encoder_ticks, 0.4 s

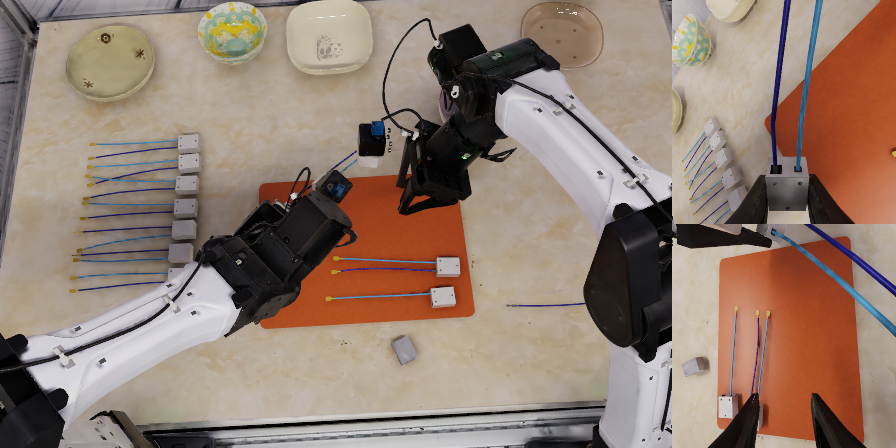R joints 24 122 105 -74 -32 -65, 342 -52 117, -20 49 -85, 98 4 -21, 41. L joints -45 89 52 -25 -32 4, 310 113 100, 68 6 -73, -48 -72 -50, 24. Camera 6 12 853, 37 4 -93, 1 -100 -4
2327,3438,3246,1208,1681,1306,41,1533,3056,2634,1764,1687,2092,24

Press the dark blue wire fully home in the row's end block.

2319,3389,3154,1246,1793,1299,41,1580,2999,2612,1674,1764,1850,0
